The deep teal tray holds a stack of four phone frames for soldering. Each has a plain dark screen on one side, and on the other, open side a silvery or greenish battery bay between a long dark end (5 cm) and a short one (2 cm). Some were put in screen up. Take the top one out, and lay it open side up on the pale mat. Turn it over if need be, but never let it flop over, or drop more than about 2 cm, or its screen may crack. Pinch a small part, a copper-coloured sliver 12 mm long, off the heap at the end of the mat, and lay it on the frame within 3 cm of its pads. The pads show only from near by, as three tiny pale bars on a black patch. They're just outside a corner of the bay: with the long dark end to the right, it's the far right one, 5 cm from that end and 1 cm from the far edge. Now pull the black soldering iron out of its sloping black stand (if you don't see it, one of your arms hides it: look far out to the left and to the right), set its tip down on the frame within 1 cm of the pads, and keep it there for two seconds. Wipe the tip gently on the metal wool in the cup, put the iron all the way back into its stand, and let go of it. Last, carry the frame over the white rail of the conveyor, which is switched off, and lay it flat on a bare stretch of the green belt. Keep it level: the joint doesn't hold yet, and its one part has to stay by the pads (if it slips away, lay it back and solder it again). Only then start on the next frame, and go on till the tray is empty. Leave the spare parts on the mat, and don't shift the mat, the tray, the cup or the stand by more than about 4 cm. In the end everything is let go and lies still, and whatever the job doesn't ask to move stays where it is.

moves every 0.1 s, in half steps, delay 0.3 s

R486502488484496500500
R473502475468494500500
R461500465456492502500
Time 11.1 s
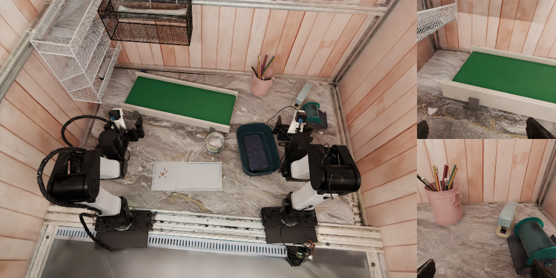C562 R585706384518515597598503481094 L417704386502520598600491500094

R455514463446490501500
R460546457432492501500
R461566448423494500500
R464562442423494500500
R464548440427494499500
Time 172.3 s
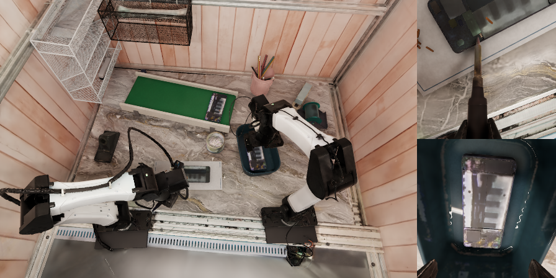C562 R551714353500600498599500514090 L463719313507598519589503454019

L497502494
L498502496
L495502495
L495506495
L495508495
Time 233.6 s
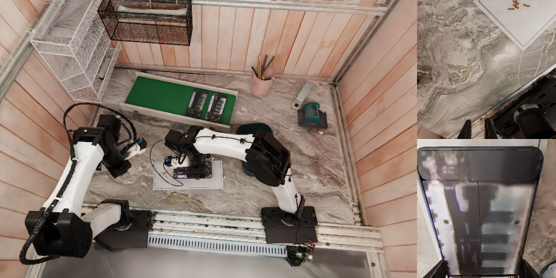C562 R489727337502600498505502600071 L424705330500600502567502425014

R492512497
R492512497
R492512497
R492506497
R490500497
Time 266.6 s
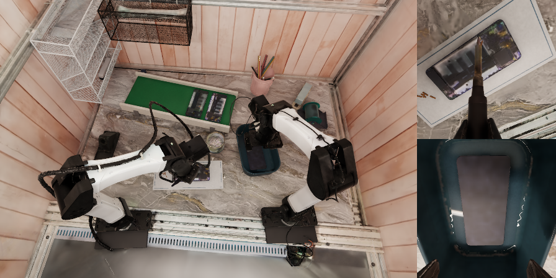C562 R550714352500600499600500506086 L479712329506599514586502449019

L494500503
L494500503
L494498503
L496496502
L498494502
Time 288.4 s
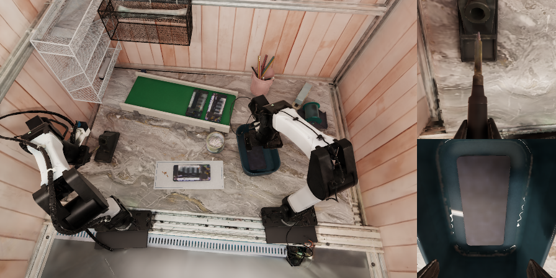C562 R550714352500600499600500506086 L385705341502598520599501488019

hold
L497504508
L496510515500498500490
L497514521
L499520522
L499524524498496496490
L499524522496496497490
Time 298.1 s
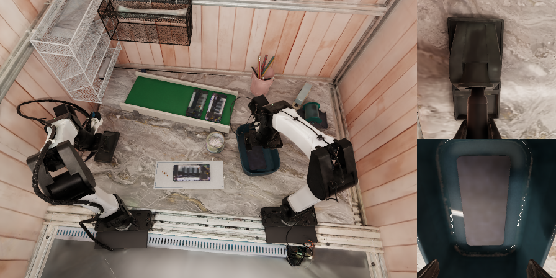C562 R550714352500600499600500506086 L388720361503598520599499490019

L501498506
L499498506
L501498506
L501498506
L499498506
L499498506
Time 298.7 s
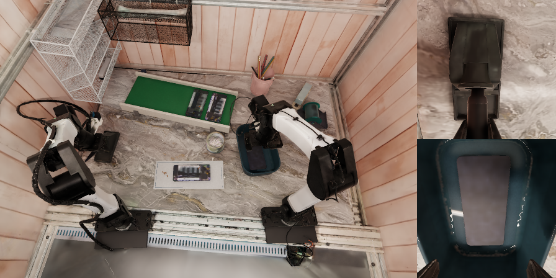C562 R550714352500600499600500506086 L388720361503598520600498491019

L499498504
L500500504
L499500504
L499500504502502500531
L500498504502502500531
L498498502500502500525
L498500482492498503500
L497504474490498501500
L497504474488498501500
L503482457484500500500
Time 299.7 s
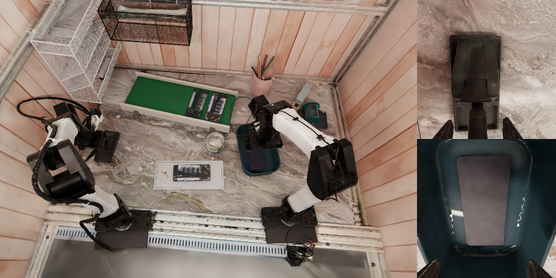C562 R550714352500600499600500506087 L388719365505596526599498490048

L509460446479500497500
L503412459492504499540
L493372479504506503540
L522392479510516501521
L559432470509528495500
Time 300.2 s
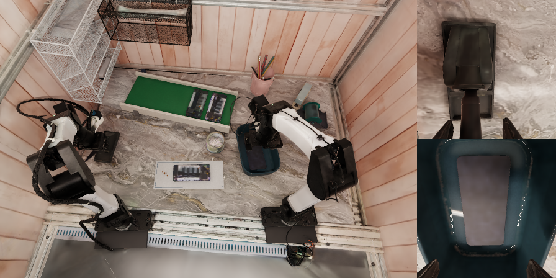C562 R550714352500600499600500506087 L390717361507598519599495490058

L572478463501528490500
L586498463500532488500
L591504468502536488500
L585504471505532489500
L588498475509534489500
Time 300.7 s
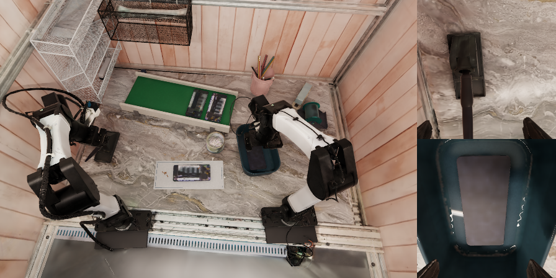C562 R550714352500600499600500506087 L394700359507596526598498479088

L590498477509534489500
L582500478509532489500
L584500479509534489500
L586502477509534489500
L582502480509532489500
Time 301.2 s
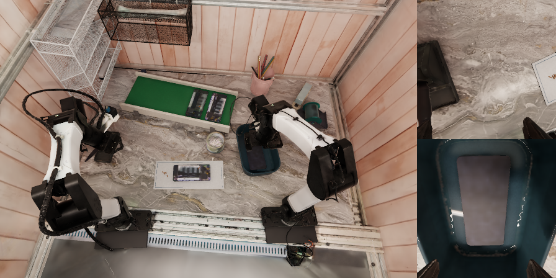C562 R550714352500600499600500506087 L411700355518595526591495459088

L584500481511532489500
L585500483513532488500
L579500486511530489500
L581500486511530489500
L585498487513530488500
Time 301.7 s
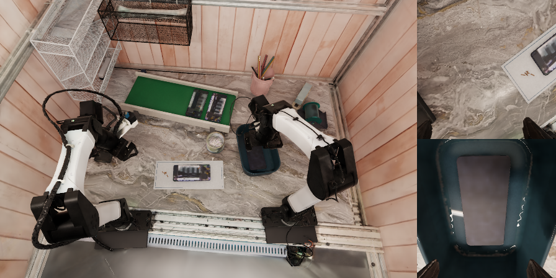C562 R550714352500600499600500506087 L427700351527593525579493440088

L579500486511528489500
L581498486512528486500
L583498488512528486500
L581498488510528487500
L583498488512530486500
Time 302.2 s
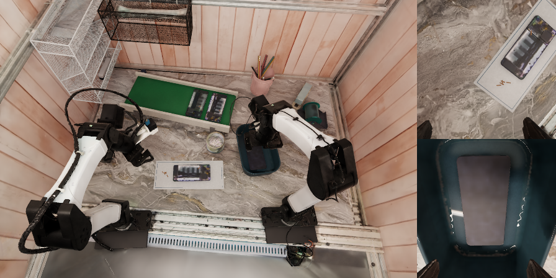C562 R550714352500600499600500506087 L444700348537590522562494422088

L585500489512530486500
L577504488510528487500
L579512490510530485500
L581520490510534485500
L571520491508530487500
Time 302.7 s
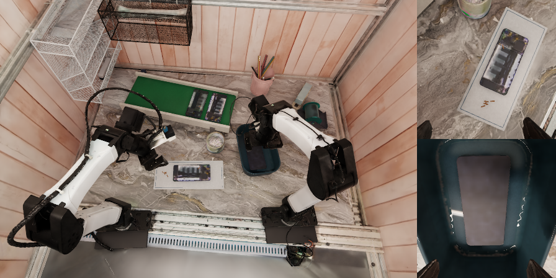C562 R550714352500600499600500506087 L460699344546587519543497410088

L565534492510532487500
L560548493512534486500
L551550492511530489500
L546552494509526489500
L538546501510522487500
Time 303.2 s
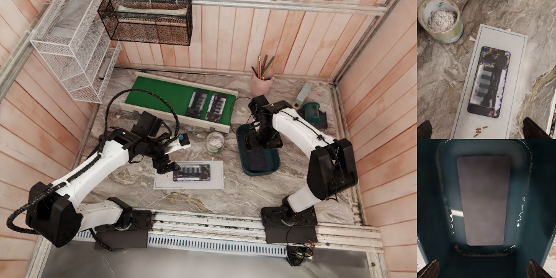C562 R550714352500600499600500506087 L473704341553584512524499403088

L534548502509520489500
L530542500507518489500
L528532500507512491500
L524526499507510491500
L520522496505506491500
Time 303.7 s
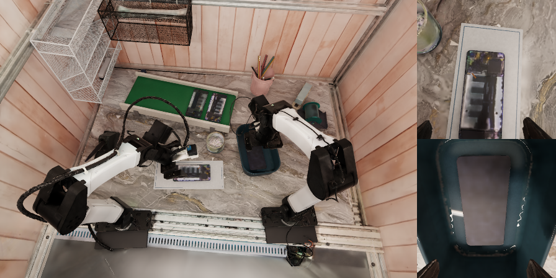C562 R550714352500600499600500506087 L479715339556583506511500401088

L514522496503504494500
L514520496501504494500
L512520497
L511522495
L509520493
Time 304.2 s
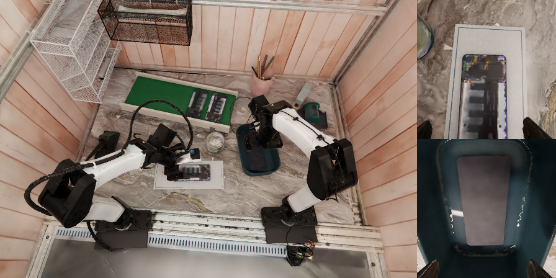C562 R550714352500600499600500506087 L482720339558581506507502400088

L509512493
L507508495
L505504493
L505506493
L503506492
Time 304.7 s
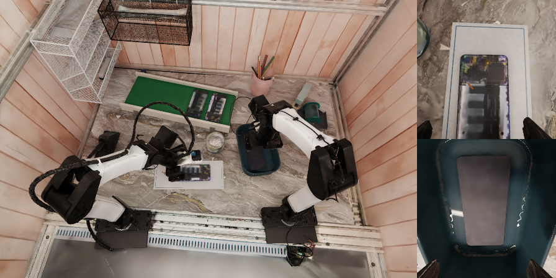C562 R550714352500600499600500506087 L483723339558581506506502400088

L503506492
L503506492
L503502496
L504500498
hold
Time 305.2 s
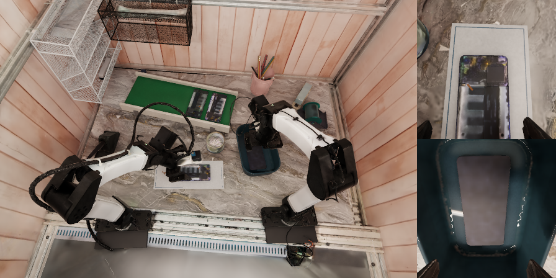C562 R550714352500600499600500506087 L483723338559581505506503400088

hold
hold
hold
L502514502
L506526503502502500500
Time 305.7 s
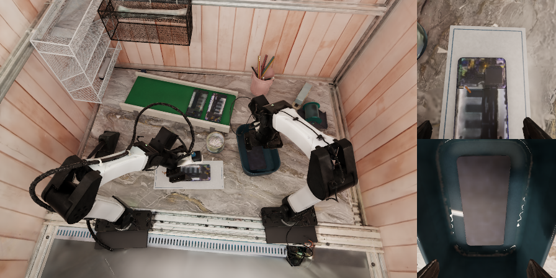C562 R550714352500600499600500506087 L484723338560580505506502400088

L506524503
L507522505
L509514509
L507516507
L505512505
L503510506
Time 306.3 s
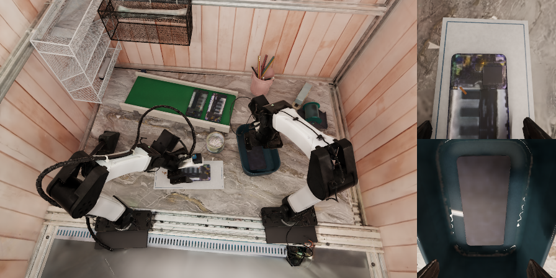C562 R550714352500600499600500506087 L484728337559580504505501400088

L502510504502500500500
L502514502
L502516500
L500512502500500502500
L500506504
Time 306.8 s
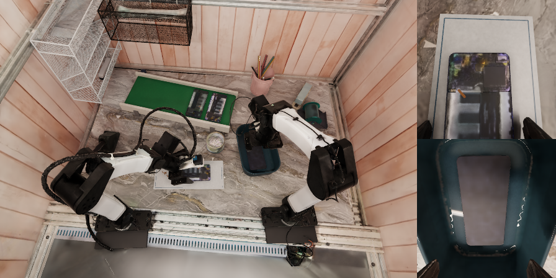C562 R550714352500600499600500506087 L485731337560580504504502400088

L501500506
L501502506
L499502506
L499502506
L499502504
L499500504
L499500504
L499500504
L499500504
L499500504
L499500504
hold
L498500502502498502470
L498500502500498502470
L498502500500500500484
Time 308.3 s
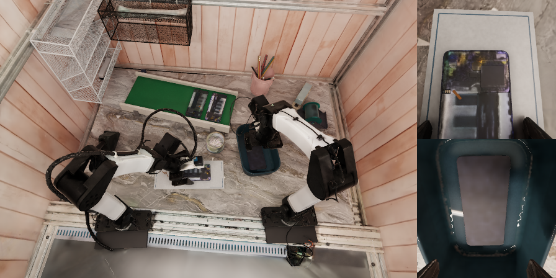C562 R550714352500600499600500506087 L485732337560580503504501400088

L498502498500500500489
L498502498500500500489
L498502500500500500489
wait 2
L505484505
L510468513504500498490
L507434511502498498490
L505402509501496496490
L509368523505488491490
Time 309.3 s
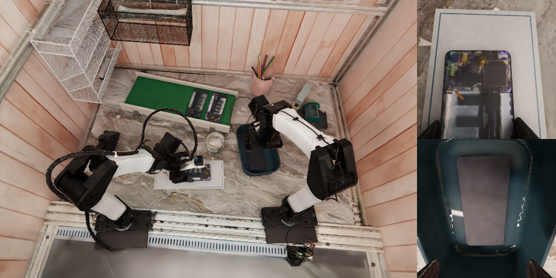C562 R550714352500600499600500506087 L485732338559581504505501400071

L513350537508480487490
L505380556504470487490
L495416569501462490490
L489450560497466492490
L490460568497464492490
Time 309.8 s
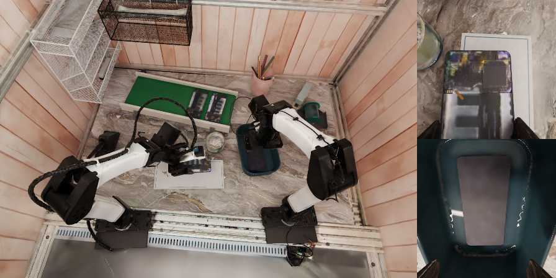C562 R550714352500600499600500506087 L485716342558581510510505401071

L494460577499464490490
L498458577502468488490
L497454587504466487490
L498454593506464487490
L501454587506468487490
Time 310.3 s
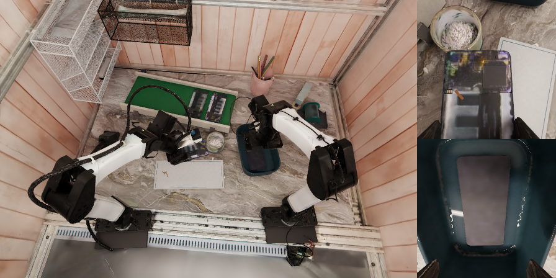C562 R550714352500600499600500506087 L481712354553582521532503405071

L497452591509464489490
L496450597508462487490
L497450591510466487490
L494450597511464489490
L492450600511462489490
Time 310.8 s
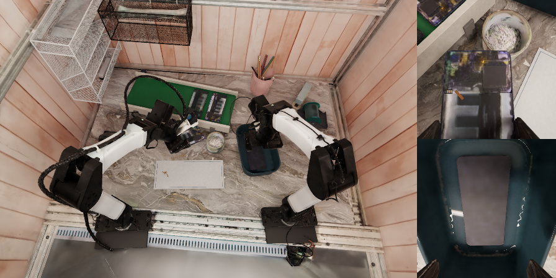C562 R550714352500600499600500506087 L477710367546584529552502414071

L497450591511466489490
L492450596511464489490
L488452598509462489490
L493452588509466489490
L489452592509464491490
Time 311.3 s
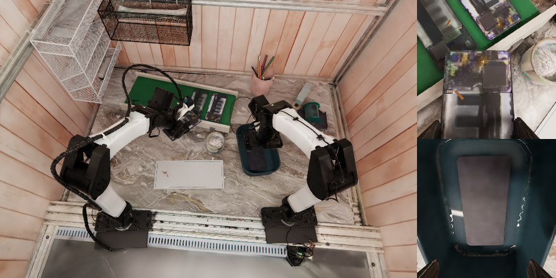C562 R550714352500600499600500506087 L473709382538584539569502428071

L487452592509462491490
L489454586509466491490
L483454591509464491490
L481454591509460491490
L486454584509466491490
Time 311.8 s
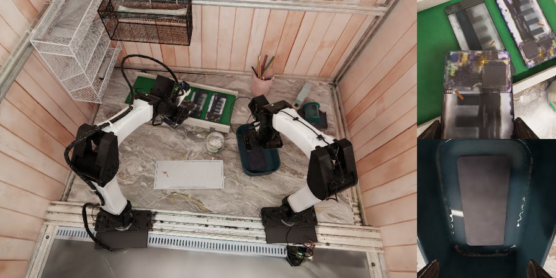C562 R550714352500600499600500506087 L470707397529584546582502443071

L487452588511466491490
L485450589511466493490
L485450591513466492490
L487468574513472492490
L489486554511478493490
